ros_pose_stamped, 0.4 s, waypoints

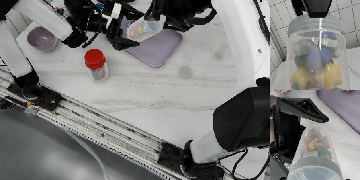R 268 -52 284, 10 62 -78, 42 -74 -53, 61. L 276 4 217, 17 -98 9, -94 -19 -28, 88. Camera -134 -173 681, 41 19 -89, 42 -91 0
right_pose: {position: {x: 0.2677, y: -0.0521, z: 0.2841}, orientation: {x: -0.925, y: -0.187, z: -0.118, w: 0.310}}
right_gripper: {position: 0.0612}
left_pose: {position: {x: 0.2760, y: 0.0040, z: 0.2166}, orientation: {x: 0.449, y: -0.506, z: 0.625, w: 0.389}}
left_gripper: {position: 0.0881}

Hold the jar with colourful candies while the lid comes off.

right_pose: {position: {x: 0.2681, y: -0.0530, z: 0.2833}, orientation: {x: -0.925, y: -0.189, z: -0.118, w: 0.309}}
right_gripper: {position: 0.0504}
left_pose: {position: {x: 0.2800, y: -0.0024, z: 0.2131}, orientation: {x: 0.454, y: -0.508, z: 0.621, w: 0.387}}
left_gripper: {position: 0.0640}
